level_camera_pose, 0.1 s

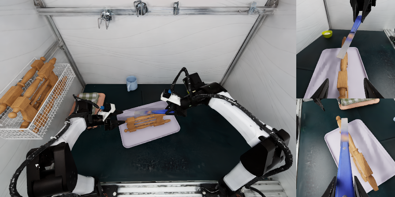R 101 554 381, -69 72 7, 16 5 99, 27. L -138 596 370, 94 22 28, 27 5 -96, 57. Camera 795, 0 77 64, 100 0 0
R525639345431572507516505599027 L466649343594522528527505404057

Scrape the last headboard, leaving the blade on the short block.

R515643347425567501505505600020 L463644335594522525526500403058
